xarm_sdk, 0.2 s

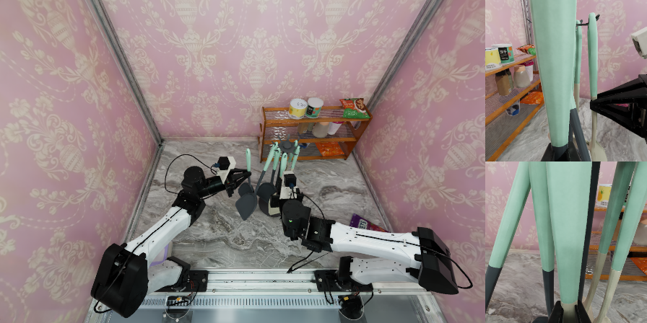R 267 -67 285, 100 5 -7, 5 -100 3, 11. L 282 54 307, 36 -93 4, -93 -36 -2, 11. Camera -125 67 877, 63 0 -78, 0 -100 -1
right.set_servo_cartesian([267.3, -67.1, 284.6, 156.0, -85.8, 27.1])
right.set_gripper_position(96)
left.set_servo_cartesian([282.3, 54.0, 307.0, -21.5, -87.4, 132.8])
left.set_gripper_position(97)

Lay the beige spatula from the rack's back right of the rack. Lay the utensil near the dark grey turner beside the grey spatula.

right.set_servo_cartesian([246.7, -66.8, 295.0, 150.8, -85.6, 31.1])
right.set_gripper_position(0)
left.set_gripper_position(0)
